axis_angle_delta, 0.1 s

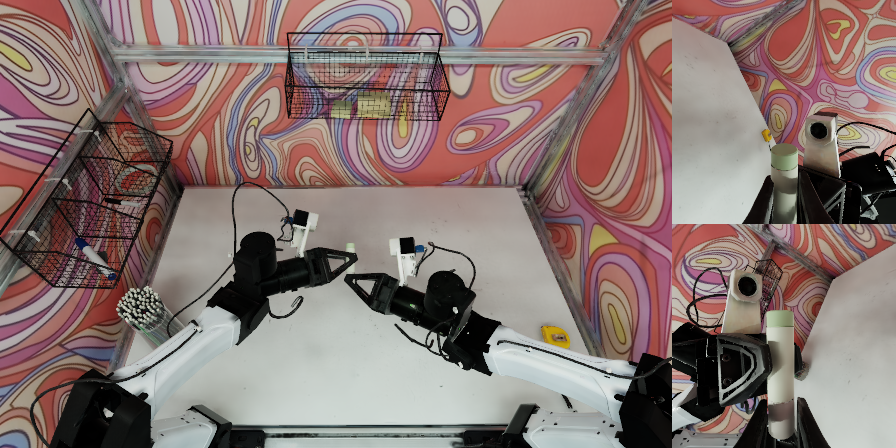R 248 25 257, 48 88 -7, 41 -30 -86, 19. L 283 34 274, 34 -93 -11, -43 -26 86, 17. Camera -119 56 880, 63 0 -78, 0 -100 0

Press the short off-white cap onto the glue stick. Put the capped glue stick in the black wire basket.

right position: 0.1 -0.3 0.1; rotation: 0.47 -0.04 -0.88 1.1; gripper: 4.0
left position: 0.0 -0.2 -0.2; rotation: -0.22 0.14 -0.97 0.4; gripper: 0.0
